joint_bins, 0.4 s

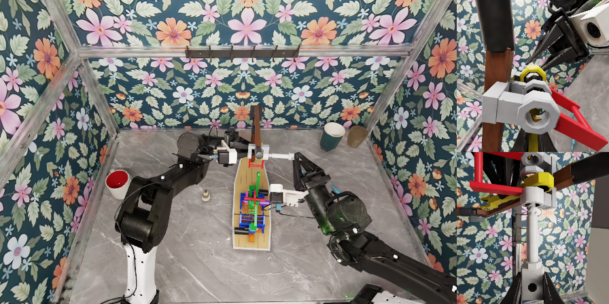R joints 39 61 32 45 17 -101, 314 -116 345, 90 35 24, -27 3 96, 21. L joints -20 117 81 77 80 15, 364 -14 324, -22 -97 10, -58 5 -81, 11. Camera -107 72 900, 63 -1 -78, -1 -100 0

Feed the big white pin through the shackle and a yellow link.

128 128 129 127 128 127 27 128 128 128 127 128 129 0
